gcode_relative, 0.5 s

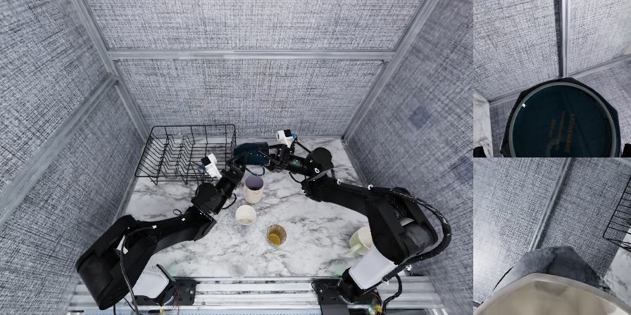R 364 -16 301, 24 96 15, 39 4 -92, 81. L 344 44 291, 82 -53 22, -30 -8 95, 95. Camera -61 65 795, 64 0 -77, 0 -100 0

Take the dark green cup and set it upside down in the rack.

T1 G91 G1 X0.6 Y0.2 Z-1.5 A-0.1 B0.3 C0.0 S39.5
T2 G91 G1 X6.3 Y-7.9 Z7.0 A-0.8 B-0.6 C-0.2 S55.2
